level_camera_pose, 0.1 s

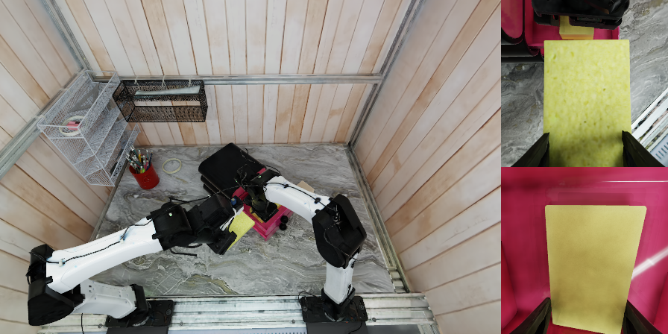R 29 779 437, 2 98 22, 71 14 -69, 70. L -82 672 298, 33 88 35, 72 0 -69, 63. Camera 880, -1 77 64, 100 1 0
R507695359502598522571514431070 L480668324533588535572500431063

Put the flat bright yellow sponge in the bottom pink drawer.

R507696360502598521571513431071 L480668324533588535572500431058
